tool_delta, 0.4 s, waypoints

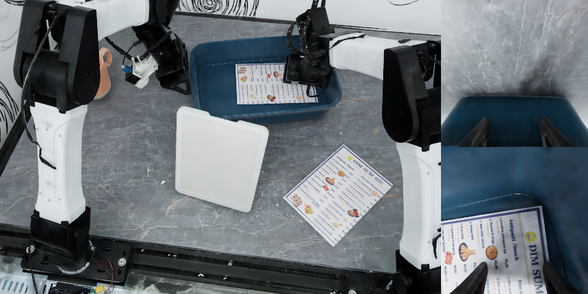R 208 687 638, -2 86 50, 99 9 -11, 63. L -87 647 588, 34 94 2, -10 1 99, 55. Camera 708, 0 85 53, 100 0 0

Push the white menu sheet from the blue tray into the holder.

R489473506506497497501 L500500500500500500501
